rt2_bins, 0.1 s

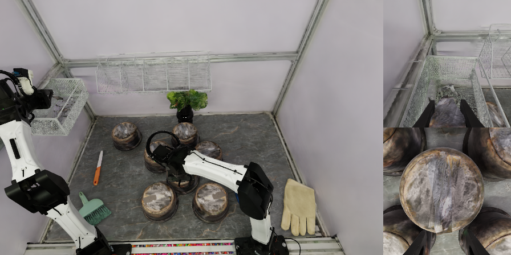R 261 -8 127, 32 -3 -95, -3 -100 2, 50. L 506 517 410, 95 0 -32, -1 -100 -2, 32. Camera -135 -46 893, 66 -1 -76, -5 -100 -2

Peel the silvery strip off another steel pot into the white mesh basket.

0 128 128 129 128 127 129 117 128 128 129 128 127 128 129
